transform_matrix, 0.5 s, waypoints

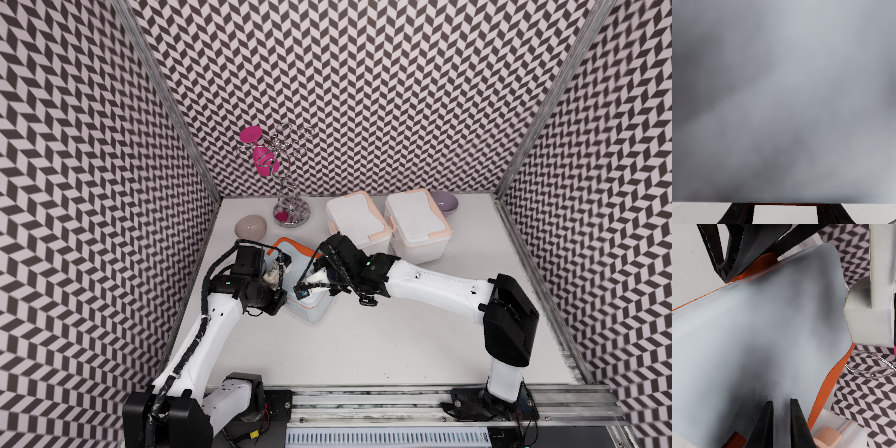R 291 141 171, 40 62 -68, 65 33 68, 10. L 242 249 126, 35 -20 -92, -51 -86 0, 42. Camera -109 62 878, 63 2 -78, 0 -100 -3
right matrix: -0.647 0.650 0.399 0.291 0.714 0.333 0.617 0.141 0.268 0.684 -0.679 0.171; gripper: 0.010
left matrix: 0.789 -0.508 0.347 0.242 -0.466 -0.862 -0.202 0.249 0.401 -0.002 -0.916 0.126; gripper: 0.042

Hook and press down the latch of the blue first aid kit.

right matrix: -0.616 0.688 0.383 0.291 0.737 0.332 0.588 0.135 0.278 0.645 -0.712 0.155
left matrix: 0.698 -0.522 0.491 0.244 -0.421 -0.853 -0.309 0.248 0.580 0.009 -0.815 0.119; gripper: 0.000
